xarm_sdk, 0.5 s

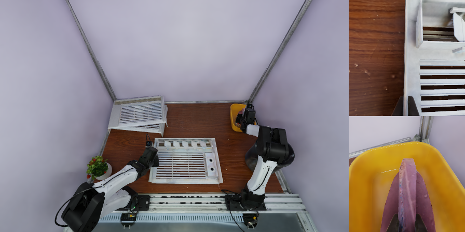R 532 -433 79, 78 -31 -54, -37 -93 0, 18. L 239 204 40, 58 -9 -81, -2 -99 10, 5. Camera -112 53 891, 63 2 -78, 0 -100 -2
right.set_servo_cartesian([532.1, -433.2, 78.7, -179.7, -57.0, -21.9])
right.set_gripper_position(165)
left.set_servo_cartesian([238.7, 203.8, 40.4, 173.1, -35.1, 2.9])
left.set_gripper_position(49)

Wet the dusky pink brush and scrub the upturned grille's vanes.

right.set_servo_cartesian([538.6, -427.5, 71.7, -177.8, -58.3, -21.0])
right.set_gripper_position(0)
left.set_gripper_position(0)
